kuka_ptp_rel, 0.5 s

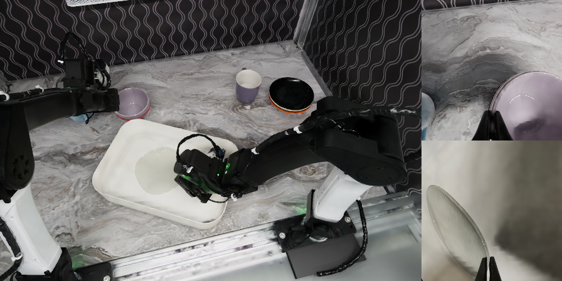R joints 62 92 36 4 12 104, 198 2 33, 46 44 -77, -55 -54 -64, 4. L joints -14 114 75 -9 5 -3, 498 170 81, 62 -24 -75, -25 -96 10, 8. Camera -128 1 723, 54 -13 -84, -23 -97 0

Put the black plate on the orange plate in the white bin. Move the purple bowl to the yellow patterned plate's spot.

R: PTP_REL {A1 -0.04, A2 0.02, A3 -0.06, A4 0.11, A5 -0.05, A6 -0.04}
R: GRIP(0.0)
L: GRIP(0.0)
